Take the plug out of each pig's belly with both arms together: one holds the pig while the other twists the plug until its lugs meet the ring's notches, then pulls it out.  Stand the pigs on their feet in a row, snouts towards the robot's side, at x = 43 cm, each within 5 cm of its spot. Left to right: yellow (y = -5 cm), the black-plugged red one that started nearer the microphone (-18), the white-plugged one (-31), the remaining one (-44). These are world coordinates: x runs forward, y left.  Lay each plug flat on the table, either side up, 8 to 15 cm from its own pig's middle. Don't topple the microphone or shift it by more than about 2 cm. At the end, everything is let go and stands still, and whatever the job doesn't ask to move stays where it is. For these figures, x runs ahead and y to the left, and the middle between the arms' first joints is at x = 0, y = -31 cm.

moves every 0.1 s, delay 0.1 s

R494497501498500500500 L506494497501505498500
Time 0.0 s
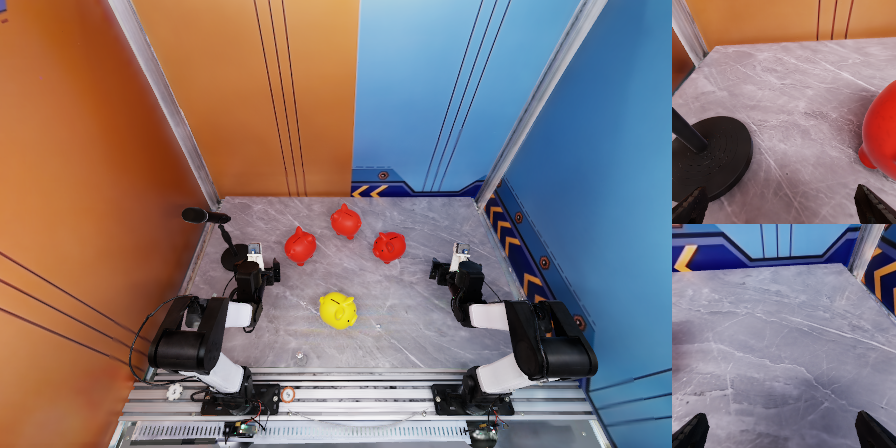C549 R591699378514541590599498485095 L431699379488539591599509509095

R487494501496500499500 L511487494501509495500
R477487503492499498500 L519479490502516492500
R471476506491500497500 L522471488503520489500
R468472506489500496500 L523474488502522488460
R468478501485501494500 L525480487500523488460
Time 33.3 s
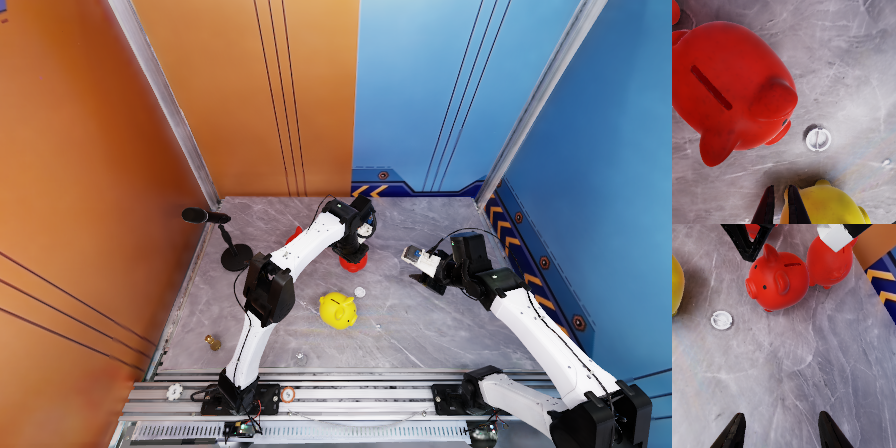C549 R552671354454570555545465582048 L508686371516598511574495433028

L481475537508494486520
L479478545510493484500
L482480547511494482500
L487482546512496481500
L495480533511498485500
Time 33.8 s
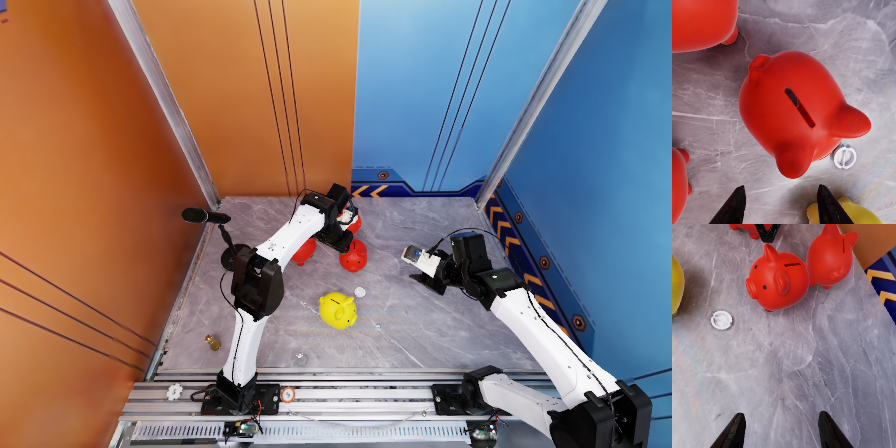C549 R552671354454570555545465582048 L499687385529594517579486440047

L496478535512499485500
L494478539513499484500
L490481545513499482500
L489483537511498486500
L490486539511499487500
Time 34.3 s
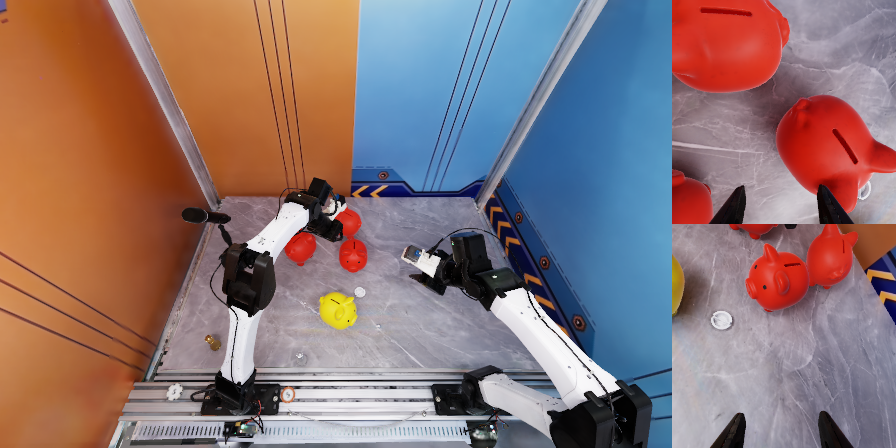C549 R552671354454570555545465582048 L494685398544586527579478442047

L494492537510501487500
L494495538509502487500
L492498537508501489500
L494494529508501492500
L498487526509501492500
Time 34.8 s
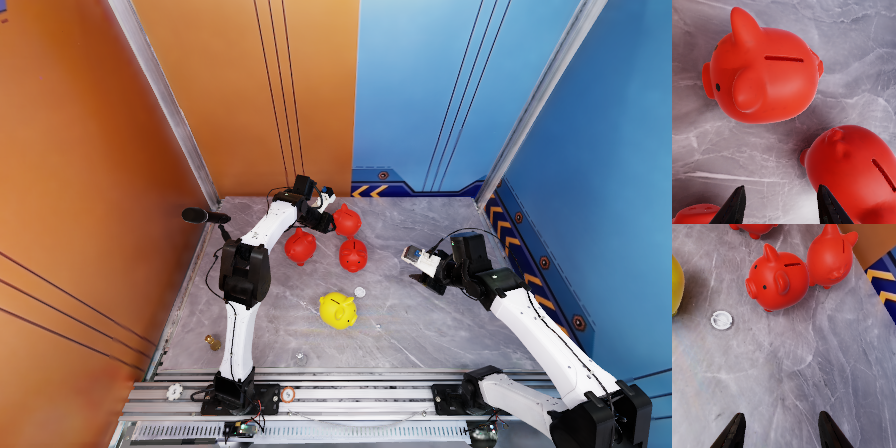C549 R552671354454570555545465582048 L489688408553579531576471442047

L500482524510502493500
L499484524509501493500
L496487524508501494500
L495489522507500495500
L496489521507500495500
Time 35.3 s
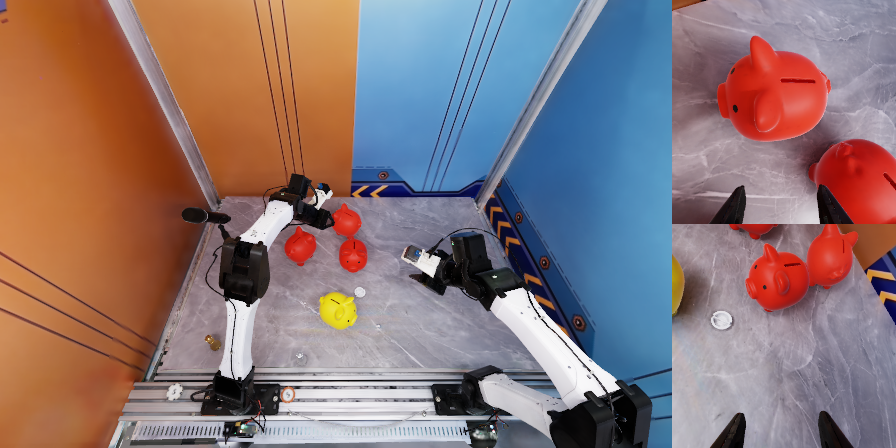C549 R552671354454570555545465582048 L489688413558574534574470440047

L496488520507500495500
L497488520507501495500
L497487518507501496500
L498487515506500497500
L499487512506500498500
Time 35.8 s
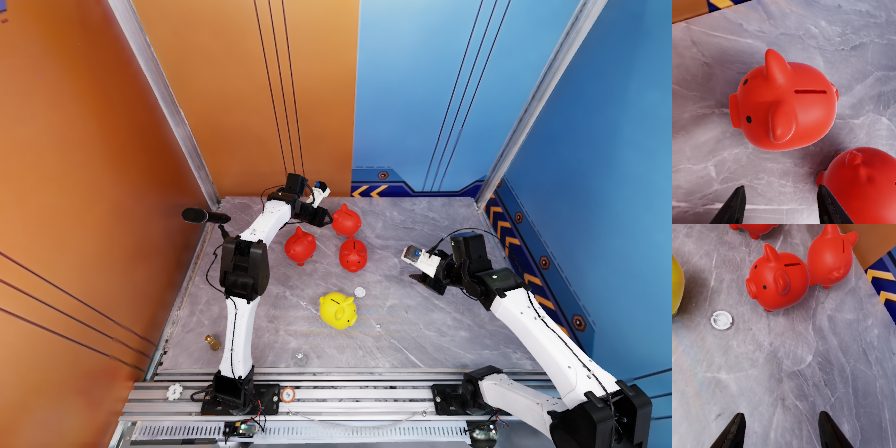C549 R552671354454570555545465582048 L488688415560572535573468439047

L499488511505500498500
L499488511505500498500
L499488511505500498500
L499490509505500498500
L498494506503500499500
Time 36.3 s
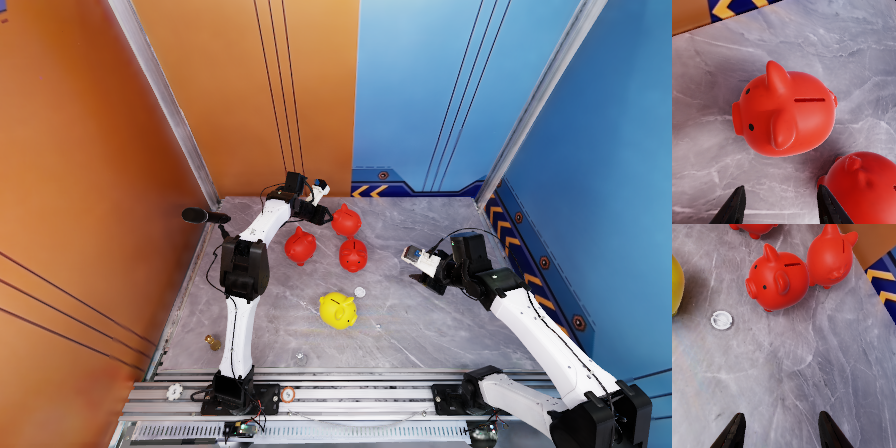C549 R552671354454570555545465582048 L488685418561570537572469438047

L499498503
hold
hold
hold
hold
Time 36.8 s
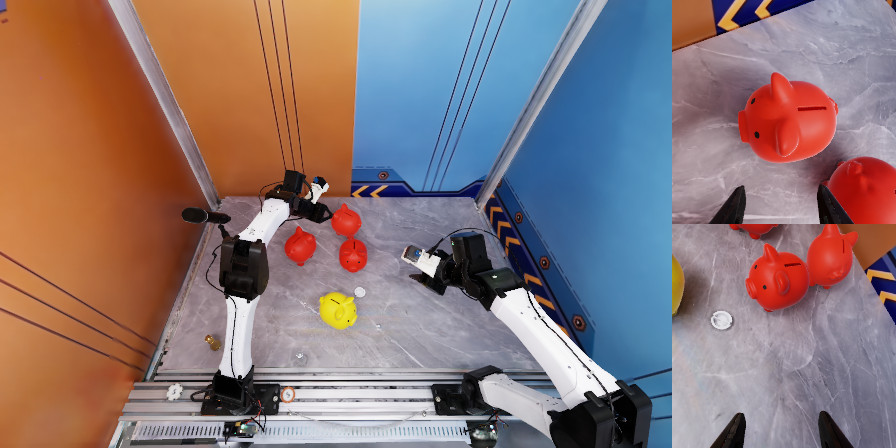C549 R552671354454570555545465582048 L488685419562569538572470438047

L506504502
L511507505
L516511508
L517513507
L517512506
L516509504
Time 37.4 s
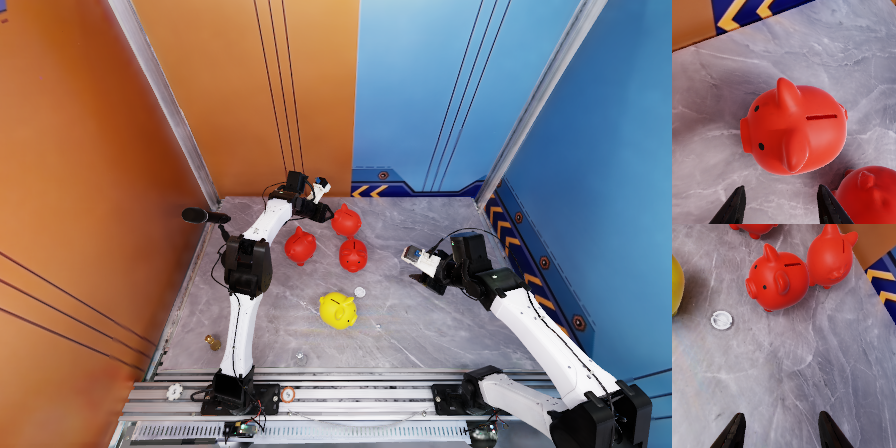C549 R552671354454570555545465582048 L491689422562569537572469437047

L513505505
L510504505
L509505505
L508506505
L509507505
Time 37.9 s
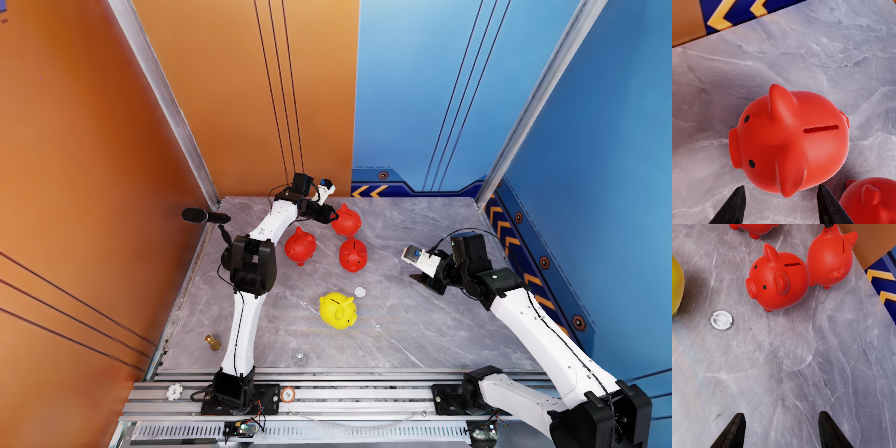C549 R552671354454570555545465582048 L493691423563569537571469437047

L508505504
L506503502
L505501501
L504500501
L504499501
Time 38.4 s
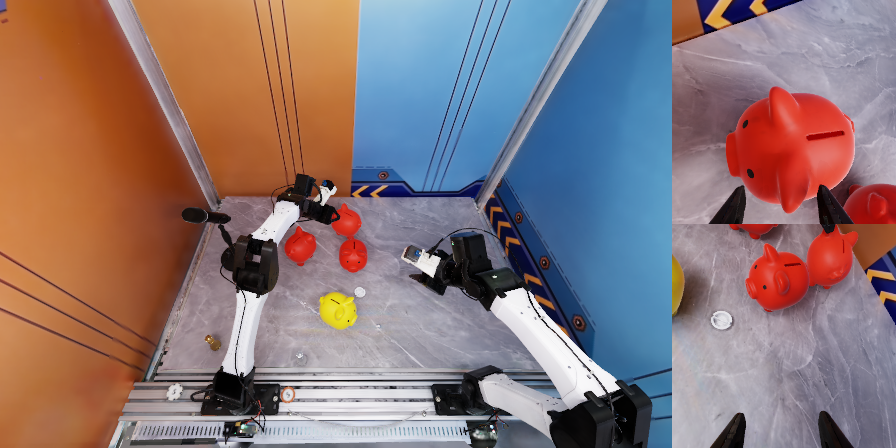C549 R552671354454570555545465582048 L495693424563569537571469437047

L504500501
L504500500
L502500500
hold
hold
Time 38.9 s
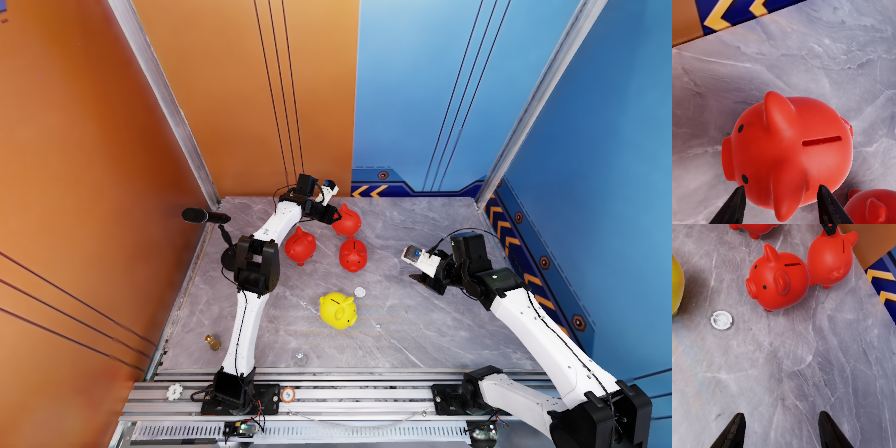C549 R552671354454570555545465582048 L496693424561569538572470438047

hold
L499500500500500500460
L499500500500500500460
L499500500500500500473
L500500499499500500480
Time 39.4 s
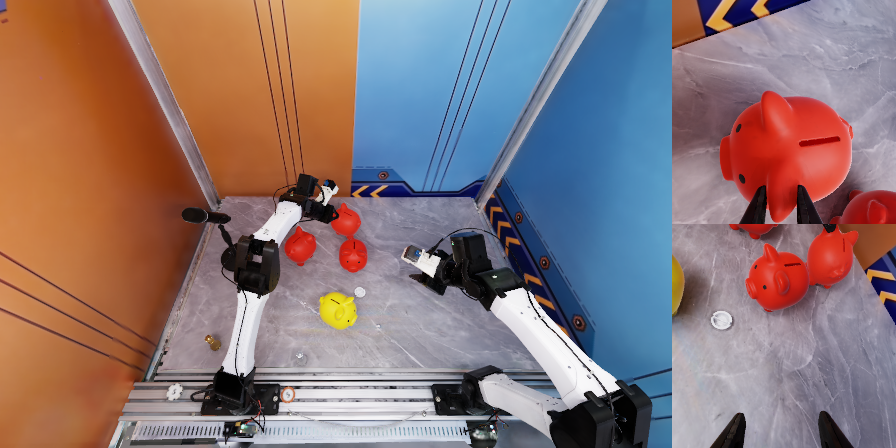C549 R552671354454570555545465582048 L496693424561569539573470438020

L500500499499500500480
L500500499499500500480
L497483494
L495466488
L496466488
L498468491
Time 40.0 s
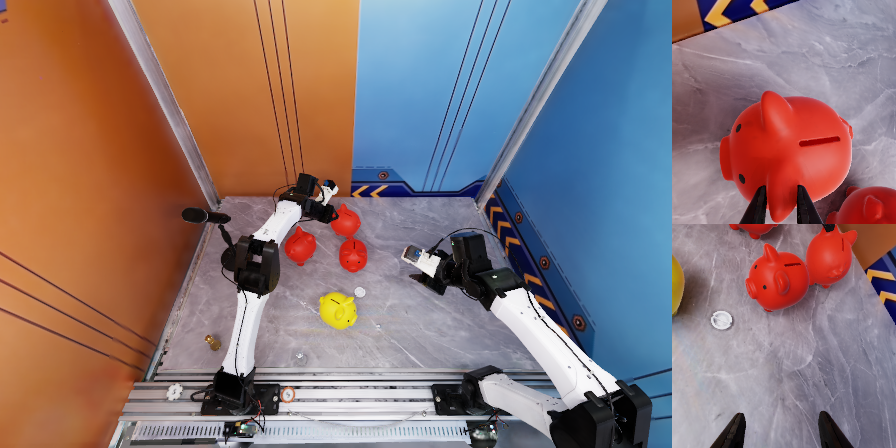C549 R552671354454570555545465582048 L495692423560571536573469439020

L499469494503501499490
L500469496504501499490
L500470496505501498490
L501469497505501498490
L501472498505501498490
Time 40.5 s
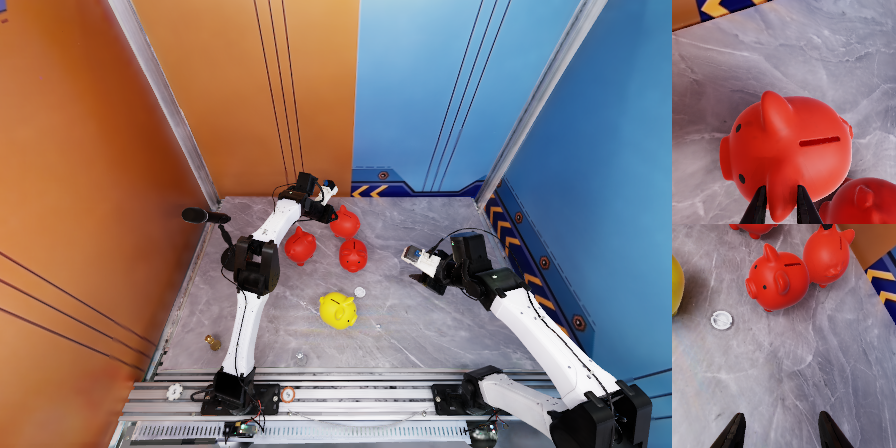C549 R552671354454570555545465582048 L495689421560571536573469439020

L501480499504501499490
L501492500
hold
L501504500
L501504500
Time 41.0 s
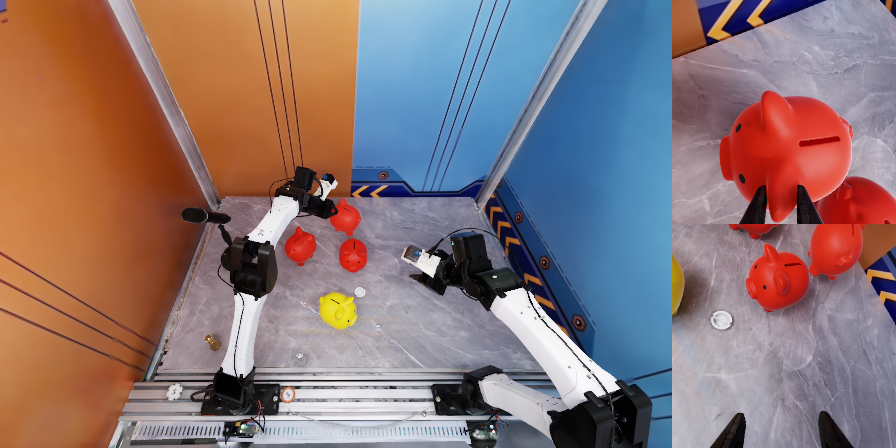C549 R552671354454570555545465582048 L495683421561569538573470438020

L501503501
L501503501
L501503501
L501503501
L500503501
L500503501
L501503500
L501503500
L509503498499496500490
L517503496499492501490
L528504492499484502490
L537500488499479503490
L540490488501474502490
L537479495504471501490
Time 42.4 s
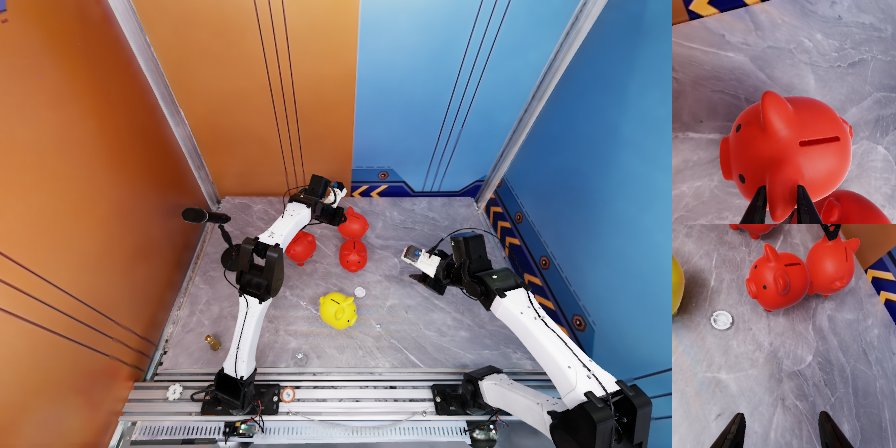C549 R552671354454570555545465582048 L505690416555574539579470446020

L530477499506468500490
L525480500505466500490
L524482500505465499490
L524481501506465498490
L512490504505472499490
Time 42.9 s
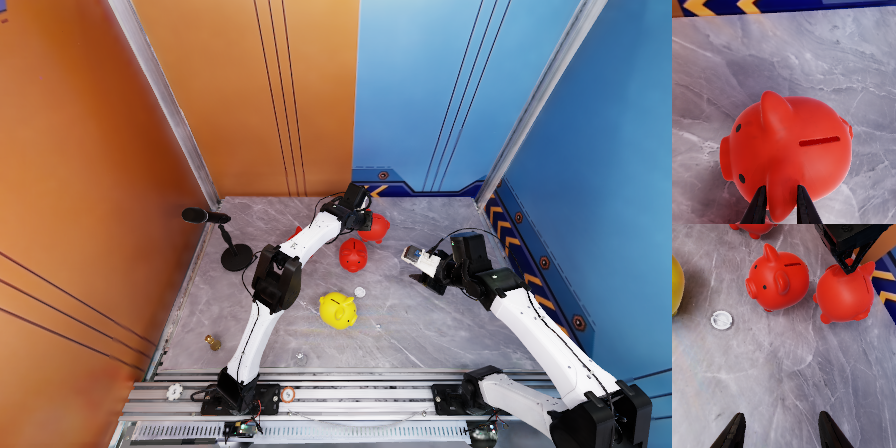C549 R552671354454570555545465582048 L526682410540571558592472472020

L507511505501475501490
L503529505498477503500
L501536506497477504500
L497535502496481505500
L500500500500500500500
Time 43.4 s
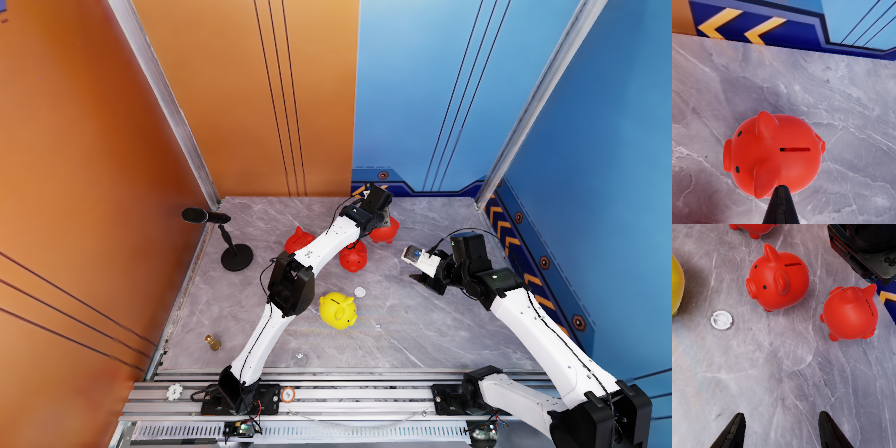C549 R552671354454570555545465582048 L534682411530568567594468490000

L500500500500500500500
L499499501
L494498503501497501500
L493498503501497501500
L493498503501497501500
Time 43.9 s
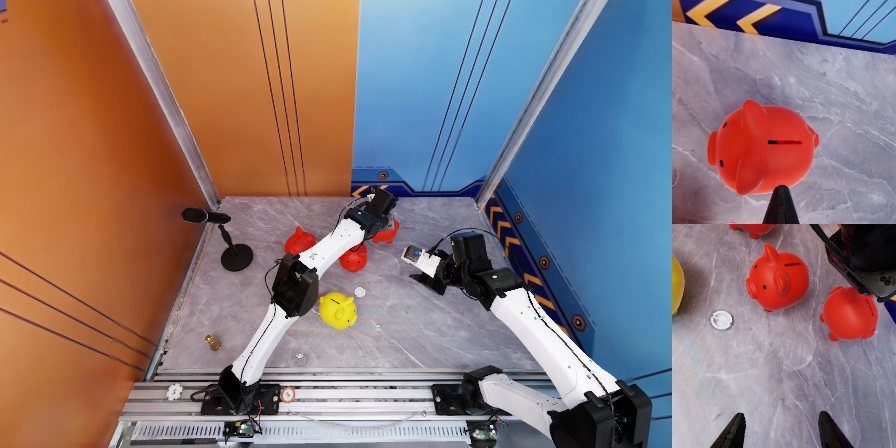C549 R552671354454570555545465582048 L537682410533568565593467487000

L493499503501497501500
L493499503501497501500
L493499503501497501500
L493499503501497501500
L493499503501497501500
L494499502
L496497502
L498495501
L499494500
